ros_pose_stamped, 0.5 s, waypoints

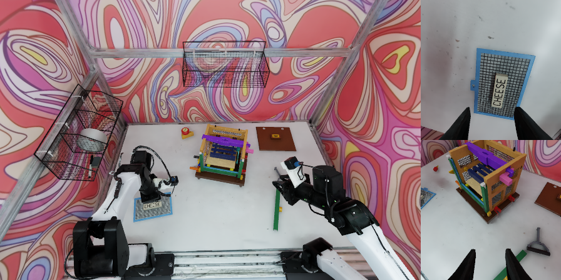R 220 -184 250, 67 48 -56, 57 -82 -4, 34. L 245 297 103, 14 -4 -99, -95 -30 -13, 48. Camera -119 63 905, 63 -1 -77, -2 -100 -1
right_pose: {position: {x: 0.2205, y: -0.1844, z: 0.2495}, orientation: {x: -0.847, y: -0.254, z: -0.441, w: 0.154}}
right_gripper: {position: 0.0344}
left_pose: {position: {x: 0.2453, y: 0.2966, z: 0.1027}, orientation: {x: -0.802, y: 0.593, z: -0.071, w: 0.026}}
left_gripper: {position: 0.0482}

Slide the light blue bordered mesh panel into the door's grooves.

right_pose: {position: {x: 0.2179, y: -0.1756, z: 0.2597}, orientation: {x: -0.821, y: -0.286, z: -0.462, w: 0.174}}
right_gripper: {position: 0.0340}
left_pose: {position: {x: 0.2359, y: 0.3088, z: 0.0877}, orientation: {x: -0.775, y: 0.632, z: -0.009, w: 0.001}}
left_gripper: {position: 0.0487}
